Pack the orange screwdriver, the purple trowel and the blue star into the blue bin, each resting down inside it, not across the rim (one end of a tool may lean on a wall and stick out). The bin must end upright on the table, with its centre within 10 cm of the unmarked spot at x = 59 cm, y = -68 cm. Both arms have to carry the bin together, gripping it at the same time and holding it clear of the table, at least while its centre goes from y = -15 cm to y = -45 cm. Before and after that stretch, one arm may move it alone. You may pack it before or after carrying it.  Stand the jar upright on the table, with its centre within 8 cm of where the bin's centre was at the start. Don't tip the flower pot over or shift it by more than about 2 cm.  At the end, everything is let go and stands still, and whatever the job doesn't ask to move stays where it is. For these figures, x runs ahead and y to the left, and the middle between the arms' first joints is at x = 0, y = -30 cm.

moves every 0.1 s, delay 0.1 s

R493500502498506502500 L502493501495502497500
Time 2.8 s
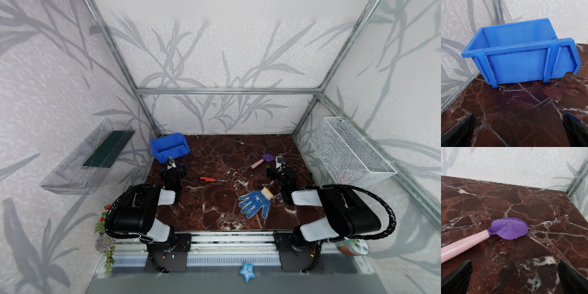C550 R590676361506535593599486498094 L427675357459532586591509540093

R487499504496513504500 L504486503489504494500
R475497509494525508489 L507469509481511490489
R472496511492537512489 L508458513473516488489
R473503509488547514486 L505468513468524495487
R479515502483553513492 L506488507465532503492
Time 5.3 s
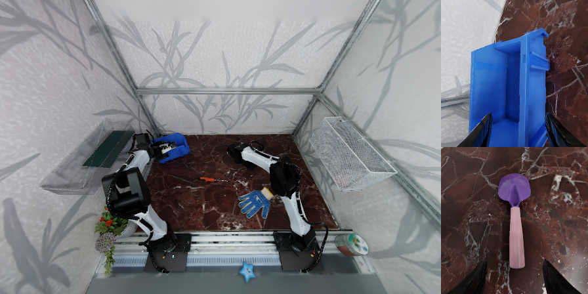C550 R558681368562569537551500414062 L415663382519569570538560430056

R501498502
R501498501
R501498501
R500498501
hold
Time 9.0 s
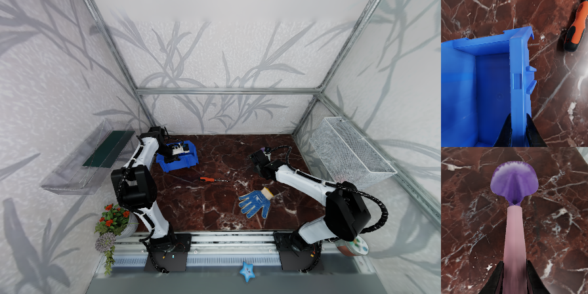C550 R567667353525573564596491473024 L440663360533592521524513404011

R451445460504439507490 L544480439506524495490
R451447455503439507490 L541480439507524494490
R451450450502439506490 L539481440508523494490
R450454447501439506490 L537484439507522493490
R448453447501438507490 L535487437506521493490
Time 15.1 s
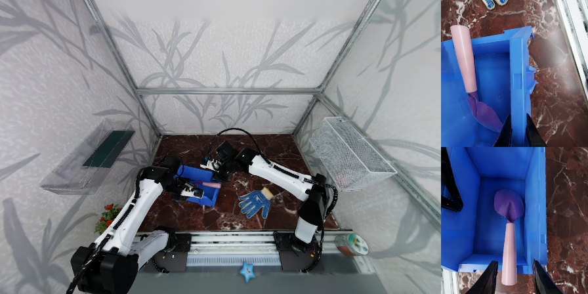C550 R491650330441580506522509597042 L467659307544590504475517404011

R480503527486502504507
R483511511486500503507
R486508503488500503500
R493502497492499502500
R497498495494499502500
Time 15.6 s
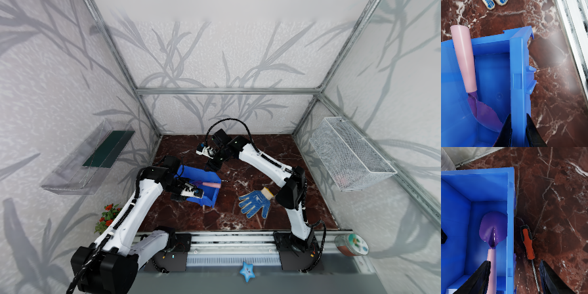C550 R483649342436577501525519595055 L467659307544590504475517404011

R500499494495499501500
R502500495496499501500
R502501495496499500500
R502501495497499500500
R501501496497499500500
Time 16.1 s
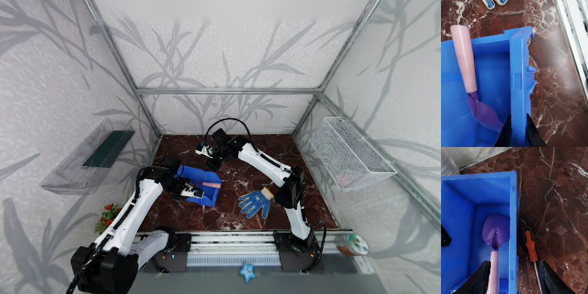C550 R482649342436576499524522594055 L467659307544590504475517404011

R501500497
hold
hold
hold
hold
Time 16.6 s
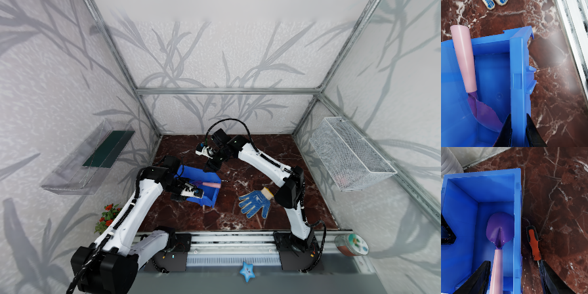C550 R483649341436576496524524594055 L467659307544590504475517404011

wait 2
R492511501
R483522500501501500500
R475533500
R470541499
R472538499
R476530501503502499500
R486517504503502500485
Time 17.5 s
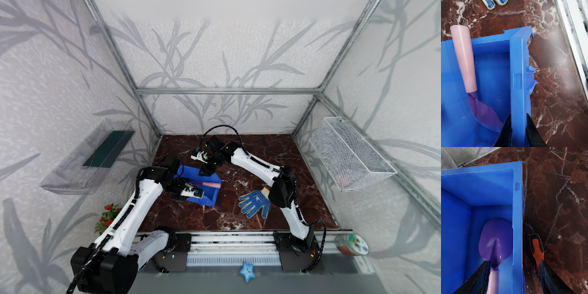C550 R475660340436576495524526594055 L467659307544590504475517404011

R492508505504502500485
R496504504503502500491
R497504503503501500500
R498505502
R498505502
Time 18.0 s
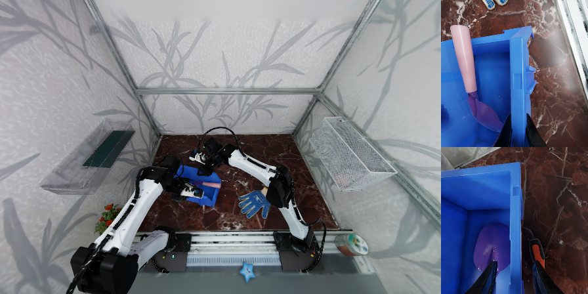C550 R472662341435576496524525594041 L467659307544590504475517404011

R499505501502501499460
R499502500502500499460
R499502499501500499482
R501502501501501499491
R501502501501501499491
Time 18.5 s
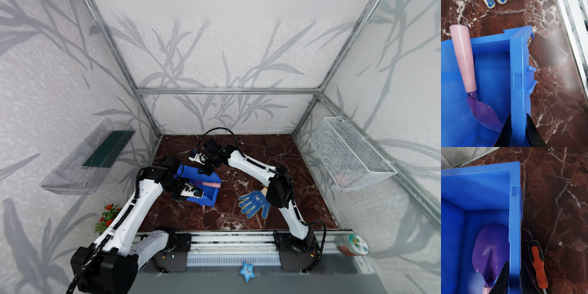C550 R472663341435576497524524594011 L467659307544590505476517404011

R501502501501501499491
R515501502 L516500500
R529500503 L530500502
R551498505501500498491 L551500506502500498490
R564492511503500499491 L565498513505500496490
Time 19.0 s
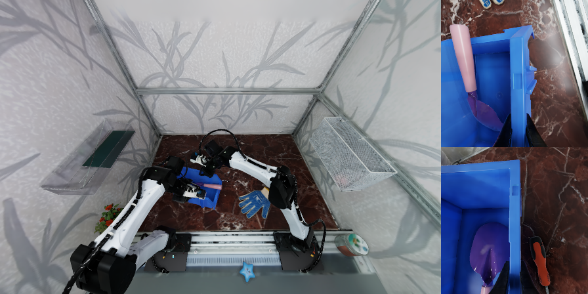C550 R476665339436577496524525594011 L471660306541591502475513404011

R573489516505500501491 L575497518507498495490
R575486519506500502491 L579496520507497495490
R576485519507500503491 L580495521507496496490
R575485518507499503491 L580495521507496496490
R576485516506499503491 L580495518507496496490
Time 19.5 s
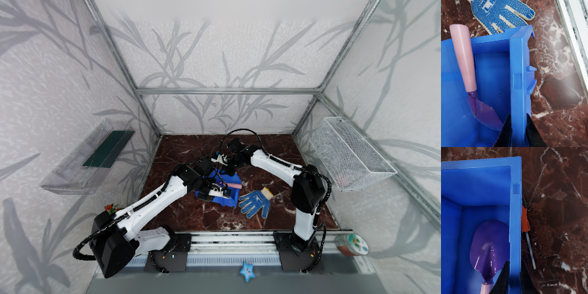C550 R505665342439579498526522594010 L499661309543590503473516405011

R575485515506499503491 L580495517507496496490
R575485513506498503491 L581495516506496496490
R576485511505498503491 L581495514506496496490
R575485509505498503491 L580496513506496496490
R574486507504498503491 L579496511505496496490
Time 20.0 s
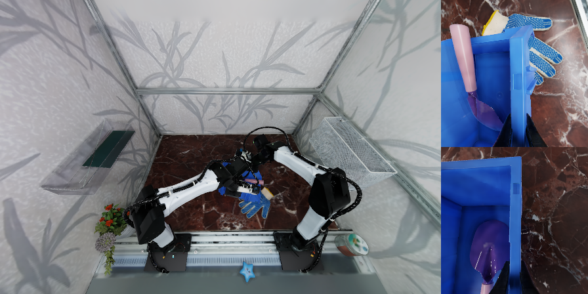C550 R535664347440580502526517595010 L530662314543590508474521406011

R565487505504498504491 L570496509505496497490
R556487503503498504491 L561497507504496497490
R542486501503498505491 L548496505504496498490
R533485500502498505491 L539495504504496498490
R519484501502498506491 L525494504504496499490
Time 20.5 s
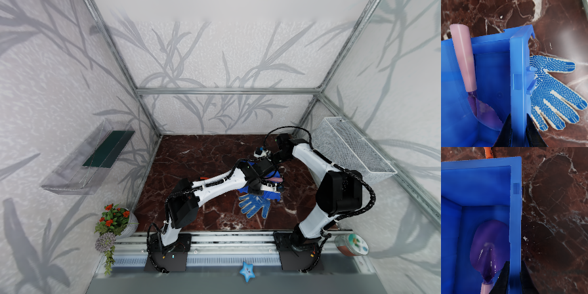C550 R561664350442581504526514595010 L555663317545589510474524406011

R507485500502498506491 L513495504503496499490
R499487500501498506491 L505496503503497499490
R497488500501498506491 L503497503502497499490
R497488500501498506491 L503497504503497500490
R497488500501498506491 L503497504503497499490
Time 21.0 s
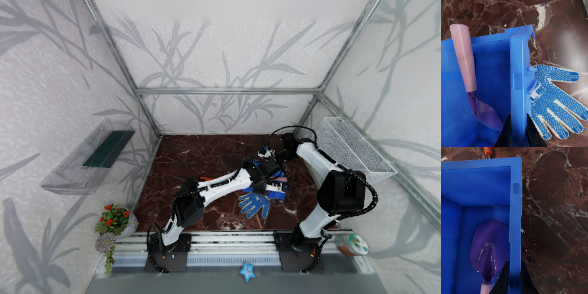C550 R564663350442581505526513596010 L559662317546588511475525406011

R497489500500499506491 L502498504502497500490
R497493499499500506491 L501500503
R497495499499500505491
R497497498498501504491 L500503501
R497498498498501503491 L499504500
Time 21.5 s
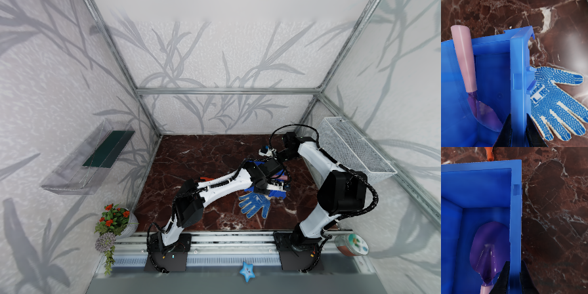C550 R564660351439579506523511597010 L560661318547587514478527406011

R498499498498501502491 L499504500
R498499498 L499504500
R499499498 L499504500
R499499498 L499504500
R499499498 L499504500
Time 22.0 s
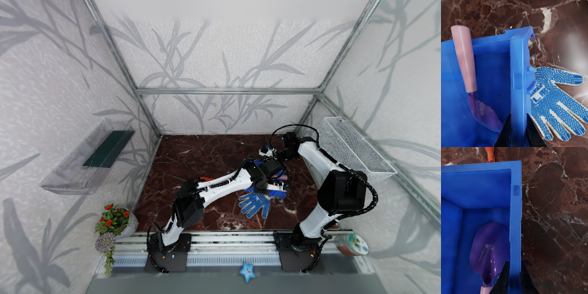C550 R564660351438578506522511597010 L560661318547587514478527406011

R499499498 L499504500
R499499498 L499504500
R499499498 L499504500
R499499498 L499504500
R499499498 L499504500
R499499498 L499504500
R499499498 L499504500
R499499498 L499504500
R499499498 L499504500
R499499498 L499504500500500501535
R499499498 L499504500500500501535
L499503499500501500526
R501502503504498498491 L500497498
R502502505506497497491 L500494498
